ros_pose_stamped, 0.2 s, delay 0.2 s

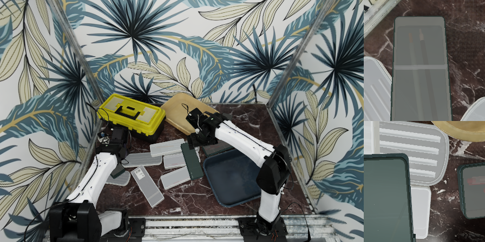R 331 -43 153, 26 7 -96, 23 -97 0, 90. L 274 378 137, 35 50 -79, 69 -71 -14, 85. Camera -112 54 883, 63 -1 -78, -1 -100 1
right_pose: {position: {x: 0.3315, y: -0.0435, z: 0.1531}, orientation: {x: -0.984, y: -0.115, z: -0.135, w: 0.017}}
right_gripper: {position: 0.0898}
left_pose: {position: {x: 0.2740, y: 0.3783, z: 0.1366}, orientation: {x: -0.886, y: -0.332, z: -0.267, w: 0.182}}
left_gripper: {position: 0.0855}

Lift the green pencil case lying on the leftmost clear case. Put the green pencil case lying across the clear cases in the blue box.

right_pose: {position: {x: 0.3198, y: -0.0202, z: 0.1520}, orientation: {x: -0.989, y: -0.125, z: -0.077, w: 0.008}}
right_gripper: {position: 0.0886}
left_pose: {position: {x: 0.2703, y: 0.3859, z: 0.1428}, orientation: {x: -0.880, y: -0.340, z: -0.264, w: 0.200}}
left_gripper: {position: 0.0842}
